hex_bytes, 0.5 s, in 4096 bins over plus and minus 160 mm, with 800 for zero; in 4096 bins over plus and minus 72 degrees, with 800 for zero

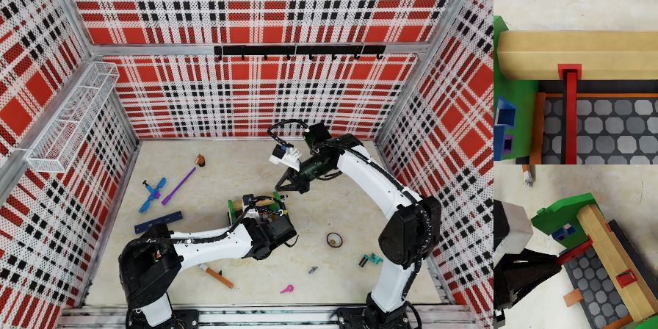R 100 655 448, -74 67 -10, 22 37 90, 0. L 7 769 383, -15 69 71, 98 -1 21, 7. Camera 886, 0 77 64, 100 0 0

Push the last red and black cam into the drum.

800800800800800800FFF8537FF82C800800800FFF
